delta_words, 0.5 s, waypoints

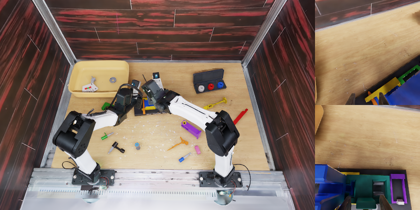R -7 823 531, -6 70 71, 99 -3 11, 34. L -108 871 561, 36 47 81, 91 2 -42, 28. Camera 981, -1 87 49, 100 1 0

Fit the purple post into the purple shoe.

R right 31 up 19 near 52 tipnear 11 ccw 6 tipright 5 open 13 L right 0 tipaway 0 open 1
